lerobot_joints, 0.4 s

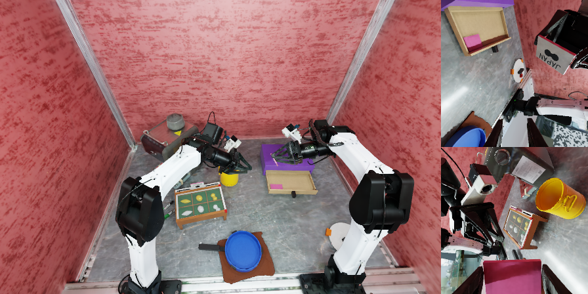R joints -2 106 95 -70 -68 -16, 371 -160 261, 10 92 -38, 42 -39 -82, 55. L joints -29 110 99 -43 54 -31, 335 -43 241, -10 -87 -49, -23 -46 86, 22. Camera -99 62 803, 70 -1 -71, -4 -100 -2
{"right_j1.pos": -2.1, "right_j2.pos": 105.9, "right_j3.pos": 95.4, "right_j4.pos": -70.0, "right_j5.pos": -68.3, "right_j6.pos": -16.4, "right_grip.pos": 58, "left_j1.pos": -29.1, "left_j2.pos": 110.3, "left_j3.pos": 98.6, "left_j4.pos": -43.0, "left_j5.pos": 53.8, "left_j6.pos": -31.3, "left_grip.pos": 23}

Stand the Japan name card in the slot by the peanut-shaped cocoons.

{"right_j1.pos": 2.1, "right_j2.pos": 105.5, "right_j3.pos": 93.2, "right_j4.pos": -69.0, "right_j5.pos": -60.3, "right_j6.pos": 8.0, "right_grip.pos": 51, "left_j1.pos": -34.9, "left_j2.pos": 108.1, "left_j3.pos": 100.0, "left_j4.pos": -49.9, "left_j5.pos": 38.0, "left_j6.pos": 7.0, "left_grip.pos": 28}
